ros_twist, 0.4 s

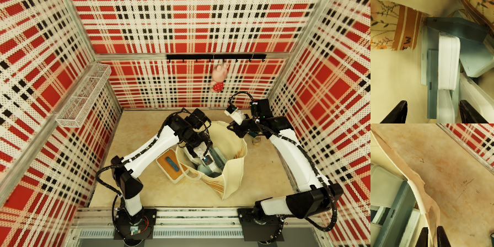R 345 -166 294, 51 47 -72, 74 -67 8, 9. L 228 -37 262, -2 -54 -84, -41 78 -48, 57. Camera -118 57 886, 63 0 -77, 0 -100 -1

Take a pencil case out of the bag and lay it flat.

right_twist: {linear: {x: 0.000, y: 0.000, z: 0.000}, angular: {x: 0.00, y: 0.00, z: 0.00}}
right_gripper: {position: 0.000}
left_twist: {linear: {x: -0.006, y: -0.004, z: -0.022}, angular: {x: 0.02, y: 0.07, z: -0.08}}
left_gripper: {position: 0.057}
